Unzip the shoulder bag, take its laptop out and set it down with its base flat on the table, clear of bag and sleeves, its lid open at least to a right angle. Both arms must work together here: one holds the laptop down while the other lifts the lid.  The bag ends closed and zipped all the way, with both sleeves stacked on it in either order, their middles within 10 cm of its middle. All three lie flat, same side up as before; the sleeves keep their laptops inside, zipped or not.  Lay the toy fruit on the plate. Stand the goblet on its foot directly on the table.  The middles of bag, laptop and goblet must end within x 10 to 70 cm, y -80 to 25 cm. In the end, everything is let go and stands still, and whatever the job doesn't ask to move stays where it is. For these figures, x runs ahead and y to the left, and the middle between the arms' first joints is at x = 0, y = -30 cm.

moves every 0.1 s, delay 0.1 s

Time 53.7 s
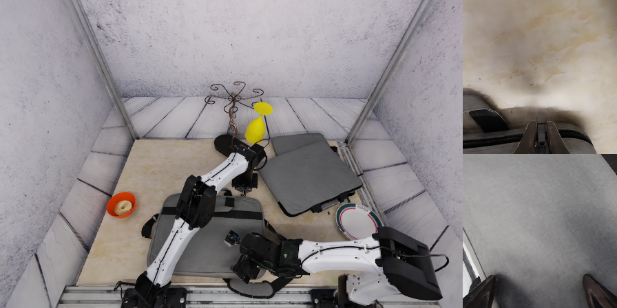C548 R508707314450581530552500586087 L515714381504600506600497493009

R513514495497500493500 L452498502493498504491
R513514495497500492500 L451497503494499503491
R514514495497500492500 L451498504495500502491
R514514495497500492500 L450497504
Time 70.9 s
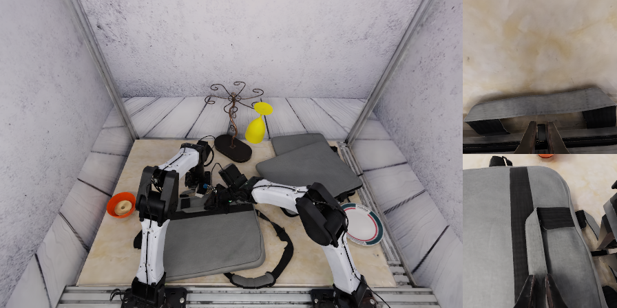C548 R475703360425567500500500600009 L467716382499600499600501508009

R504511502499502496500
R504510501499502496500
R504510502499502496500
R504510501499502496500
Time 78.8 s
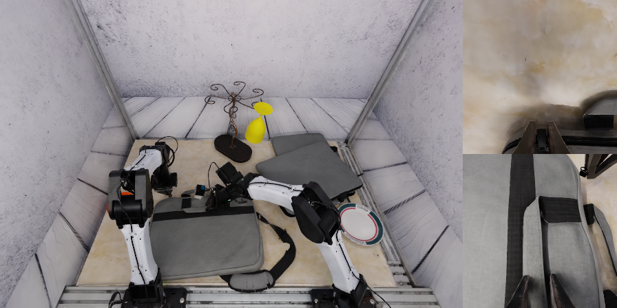C548 R476707360432573497495500600019 L433715379499600498599501516010

L491500496501494500490
L496499497501496499490
L498499497501494499490
L498499496501492499490
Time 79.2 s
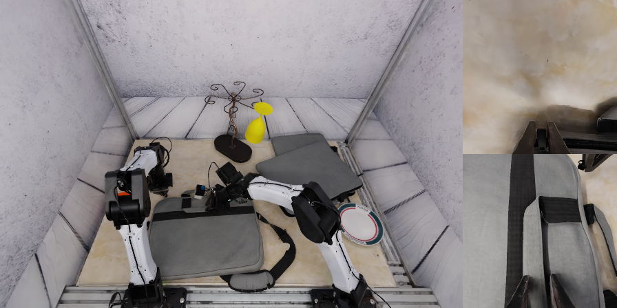C548 R476707360432573497495500600019 L429715378499600498598501521010

R499501500500500500490 L497499496500490499490
L497499495500489499490
R499501499500500500504 L498499495500490499490
L500499496501493499490
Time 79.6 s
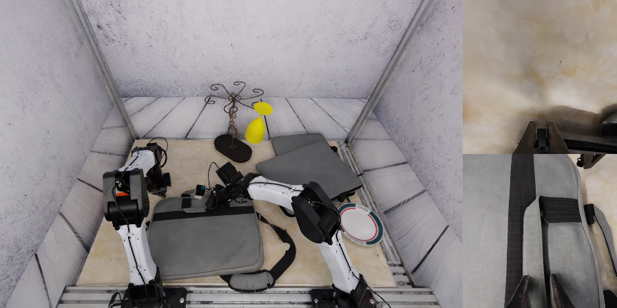C548 R477707360432573497495500600019 L427715378499600498595501531010

L501499497501495499490
L503499497501497499490
L504499498
L505499498
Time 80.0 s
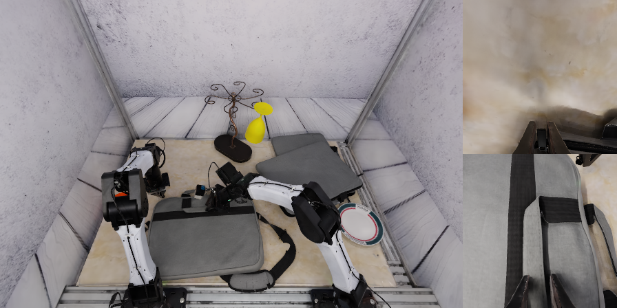C548 R477707360432573497495500600019 L426715377499600498594502534010

L505499498
L504499498
L504499499
L504499500
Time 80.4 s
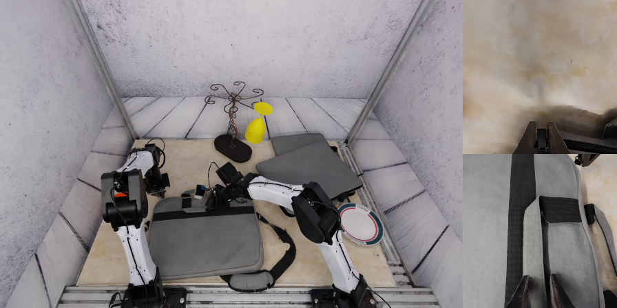C548 R477707360432573497495500600019 L426715377499600498594502535010

L503499501
L503500500
L503500500
L503500500
L502500500
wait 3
L498500498500492500490
L494500496501484500490
L491501494502478501490
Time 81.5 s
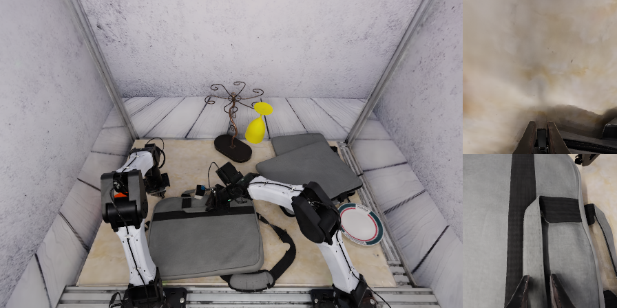C548 R477707360432573497495500600019 L426715377499600499592502539010

L488500493502474501490
L485500492502472502490
L484500491502470502490
L485501489502470503490
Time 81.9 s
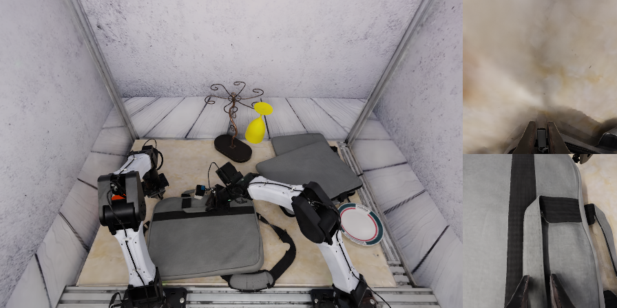C548 R477707360432573497495500600019 L424715375498600501582501558010

L485501488502470503490
L486500487502470503490
R499501500500500501490 L486501487501470504490
L488501486501470504490
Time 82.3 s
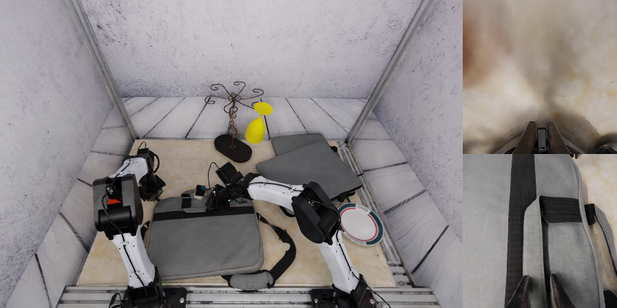C548 R477707360432573497495500600019 L421715372495600504563500578010

R499501500500500501504 L489501485500470504490
L490501483500470504490
L491500483500470504490
R499501500500500501490 L492501481499470505490
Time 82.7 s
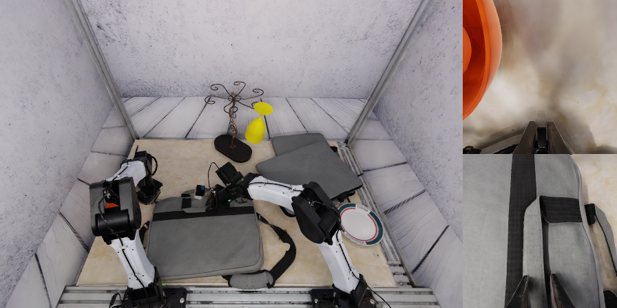C548 R477706360432573497495500600019 L419715369492600504539499592010

L493501479499470506490
R499501501500500501504 L495502475498470505490
L496502471498470505490
L497502466497474504490
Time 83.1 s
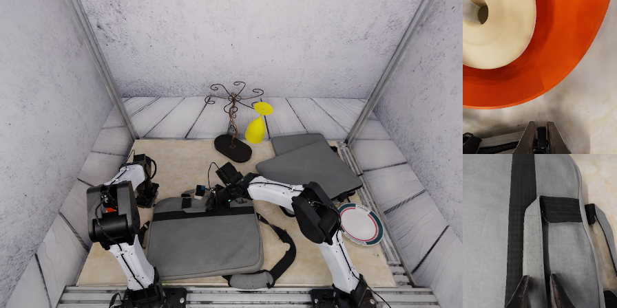C548 R477706360432574497495500600019 L418714365488599504512498599010

R499501501500500501490 L499504462495478503490
L502506458493485501490
R500501501500501501504 L502506463494491501490
L502505467494495500490
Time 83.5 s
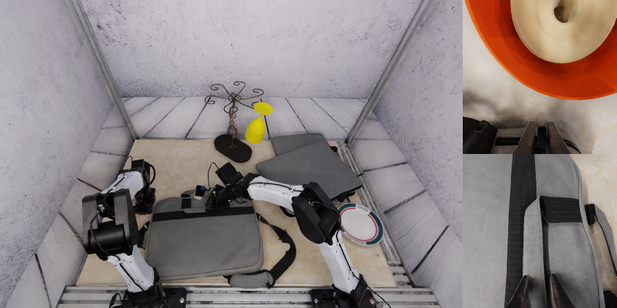C548 R476706360432573496494500600019 L417713358485599504493495600011

L502505475493497500490
L501506479493498500490
L501506480494499500490
L501506478494499500490
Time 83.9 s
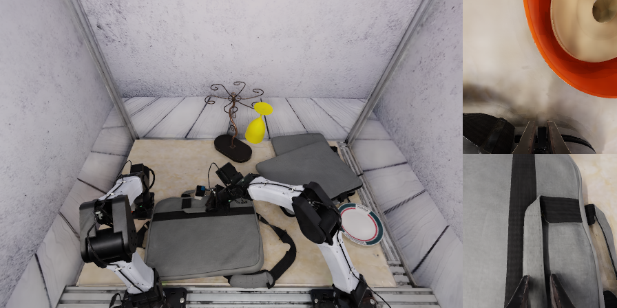C548 R477706360432573497495499600019 L418713353485599503490495599011

L502505477494500500490
L502505479494500500490
L501505479494500500490
L501505483494500500490
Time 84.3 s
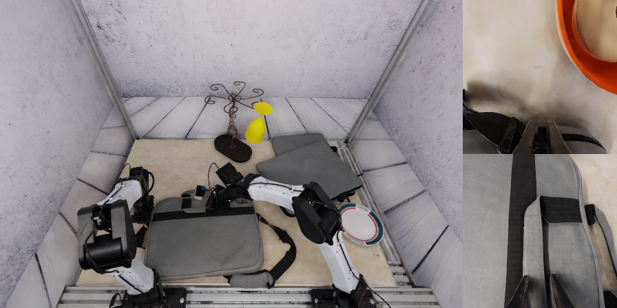C548 R477706360432573497495499600019 L418713350485599503490495599011

L501506485493500500490
R499501501 L501506487493500500490
R499501501 L501506487493500500490
R499501501 L501506487493500500490
R499501501 L500506487493500500490
R499501501 L500506487494500500490
R499501501 L500506487494500500490
R499501501 L501506488494500500490
R499501501 L501505488494500500490
R499501501 L501505488494500500490
R499501501 L501505489494500500490
R499501501 L500504489494500500490
R499501502 L500504490495500500490
R499501502 L500504490495500500490
R499501502 L501503490495500500490
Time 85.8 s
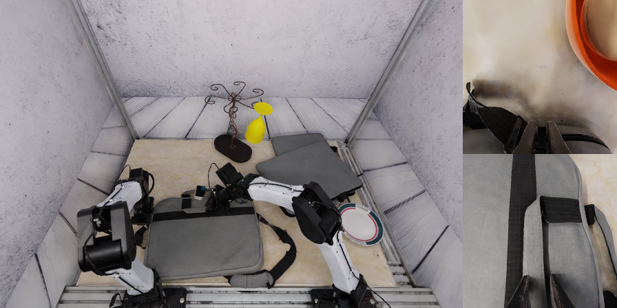C548 R477707360432573497495499600019 L418714348484599502490496599011

R499501502 L501503491496500500490
R499501502 L501503491496500500490
R499500502 L501503491496500500490
R499500502 L501503491496500500490
R499501502 L501502492496500500490
R499500502 L500502492496500500490
R499500502 L500502492496500500490
R499500502 L500502492496500500490
R499500502 L501502492496500500490
R499501502 L501502492496500500490
R499500502 L501502493496500500490
R499500503 L500502493496500500490
R499501503 L500502493497500499490
R499500503 L501502493497500499490
R499500503 L501502494497501499490
R499500503 L502502494497501499490
R499500503 L502502494
R500500503 L502502494
R500500503 L502502494
R500500503 L502502495
R500500503 L502502495
R500500503 L502502495
R500500503 L502501495
R500500503 L502501495
R500500503 L502501495
R500500503 L502501495
R500500503 L502502495
R500500503 L502501495
R500500503 L502501496
R500500504 L502501496
R500500504 L502501496
R500500504 L502501496
R500500504 L502501496
R500500503 L502501496
R500500504499501500536 L502501496498501499514
